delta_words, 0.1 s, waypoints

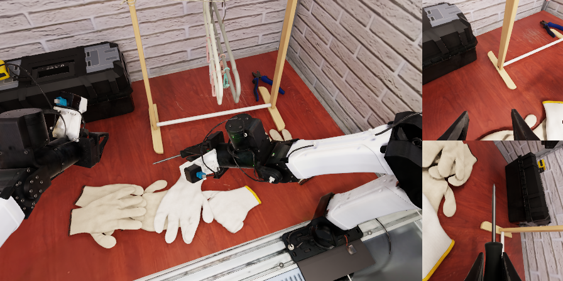R -54 584 380, -86 42 31, -19 -81 56, 19. L -272 502 377, 21 54 82, 97 -1 -24, 48. Camera 721, 0 81 59, 100 0 0

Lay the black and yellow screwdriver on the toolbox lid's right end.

R left 24 up 14 near 10 tipaway 11 ccw 9 tipleft 1 close 19 L right 27 down 11 near 23 cw 10 tipleft 1 close 1
